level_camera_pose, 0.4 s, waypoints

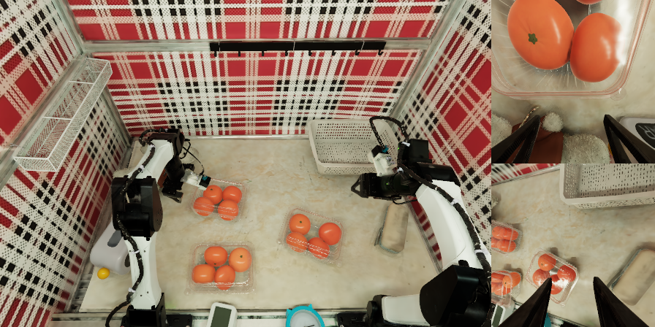R 354 672 451, -26 86 45, 96 26 6, 59. L -227 808 542, 6 100 -3, -22 -1 -98, 89. Camera 890, 0 77 64, 100 0 0
R589668363474586545596526506059 L443702386506600497478499402089

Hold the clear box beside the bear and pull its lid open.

R589668363474586545596526506060 L449708384506600498485499401088
